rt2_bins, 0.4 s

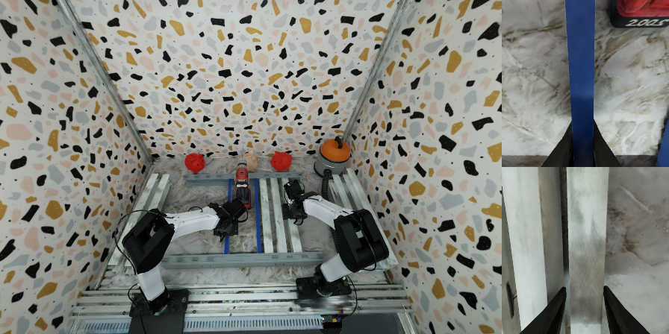R 295 -241 49, 31 1 -95, -5 -100 -3, 52. L 250 54 29, 25 -1 -97, -6 -100 0, 16. Camera -144 -22 891, 67 -5 -74, -9 -100 -1

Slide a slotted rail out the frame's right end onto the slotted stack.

0 126 128 122 127 133 128 113 128 128 128 128 128 128 255
